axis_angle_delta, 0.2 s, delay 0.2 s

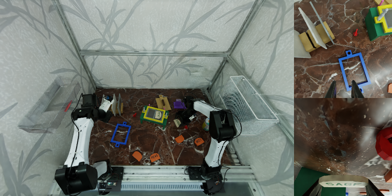R 336 -187 46, -8 39 -92, -95 -32 -6, 63. L 290 294 233, 51 -25 -82, -44 -90 0, 22. Camera -115 62 886, 64 -1 -77, 0 -100 1

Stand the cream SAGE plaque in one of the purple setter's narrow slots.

right position: 4.5 -3.3 9.8; rotation: -0.21 -0.85 0.48 39.1; gripper: 2.3
left position: 0.0 0.0 0.0; rotation: -0.86 -0.10 -0.50 0.1; gripper: 2.2
